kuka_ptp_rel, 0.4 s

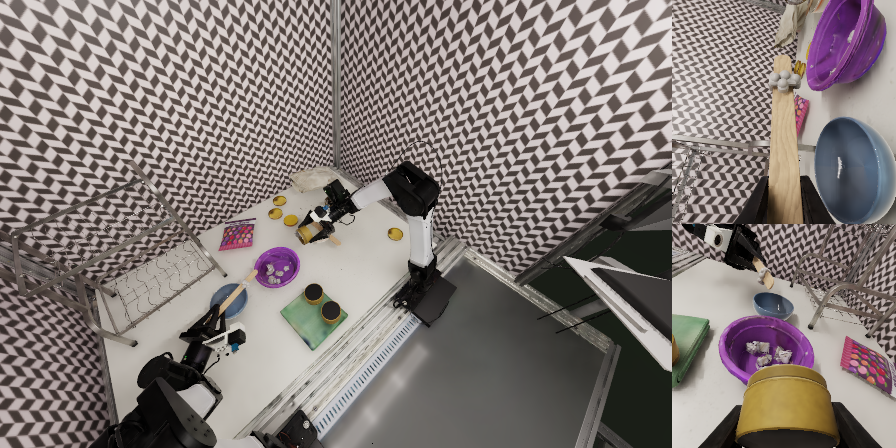R joints 2 109 58 1 -71 -66, 386 -130 127, 18 95 -26, 95 -10 29, 62. L joints 11 100 23 66 60 85, 354 225 125, 65 -76 -11, -28 -11 -95, 19. Camera -33 141 765, 45 -45 -77, -71 -71 0

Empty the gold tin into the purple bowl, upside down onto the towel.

R: PTP_REL {A1 9.53, A2 9.43, A3 15.50, A4 -7.32, A5 -0.45, A6 -6.75}
R: GRIP(21.5)
L: PTP_REL {A1 -6.68, A2 -3.82, A3 8.85, A4 -15.26, A5 -3.37, A6 2.29}
L: GRIP(0.0)
